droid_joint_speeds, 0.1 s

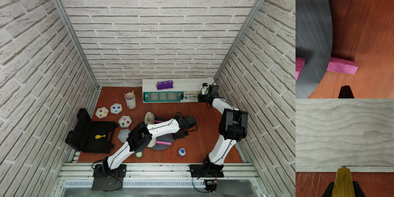R joints -11 111 79 -13 -10 -9, 521 -374 110, 71 3 -70, 4 -100 0, 22. L joints -66 134 116 -58 0 -80, 207 -161 45, 9 -21 -97, 23 -95 22, 0. Camera -117 65 879, 63 0 -78, 0 -100 0

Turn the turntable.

[0.00, 0.01, 0.05, -0.06, 0.01, -0.02, 1.00, 0.00, 0.01, 0.01, 0.00, 0.00, 0.00, 1.00]
